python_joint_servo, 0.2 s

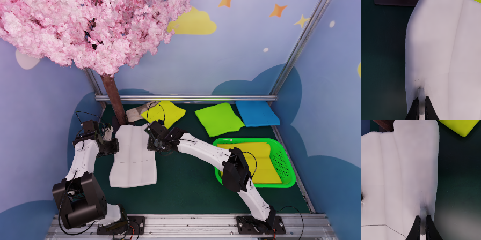R joints 58 130 123 -46 5 56, 325 182 137, 38 44 -81, 10 -89 -44, 9. L joints 21 83 62 -48 17 8, 315 370 125, 42 -16 -89, 11 -97 23, 9. Camera -120 54 879, 64 -1 -77, 0 -100 1
right.servo_j([1.008, 2.269, 2.153, -0.806, 0.091, 0.971])
right.gripper.move(0.009)
left.servo_j([0.366, 1.441, 1.074, -0.842, 0.303, 0.131])
left.gripper.move(0.009)

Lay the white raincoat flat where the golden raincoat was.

right.servo_j([1.125, 2.386, 2.268, -0.816, 0.156, 1.162])
right.gripper.move(0.000)
left.servo_j([0.611, 1.437, 1.044, -0.911, 0.432, 0.477])
left.gripper.move(0.000)
